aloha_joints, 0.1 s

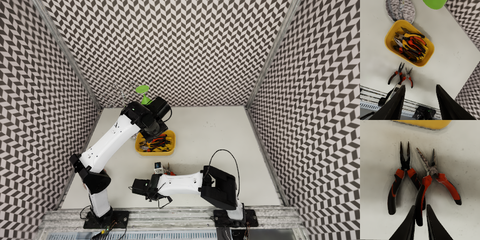R joints 78 112 77 -51 26 68, 147 43 41, 43 -3 -90, 14 -99 10, 22. L joints -43 108 125 -89 -12 -77, 312 60 266, 36 -5 -93, 54 -80 25, 57. Camera -106 -51 869, 64 0 -77, -1 -100 -1
[-0.756, 1.886, 2.187, -1.556, -0.205, -1.349, 0.60, 1.369, 1.953, 1.344, -0.888, 0.451, 1.188, 0.23]

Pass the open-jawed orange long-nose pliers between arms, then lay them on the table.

[-0.756, 1.886, 2.187, -1.556, -0.205, -1.349, 0.59, 1.372, 1.976, 1.343, -0.893, 0.454, 1.193, 0.24]
